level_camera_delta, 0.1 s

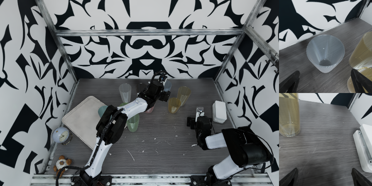R 382 845 481, 25 45 86, 96 -22 -16, 90. L 150 749 633, 45 47 76, 86 0 -51, 90. Camera 894, 0 78 63, 100 0 0

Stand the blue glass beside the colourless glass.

R500500500 L503488504504496498501
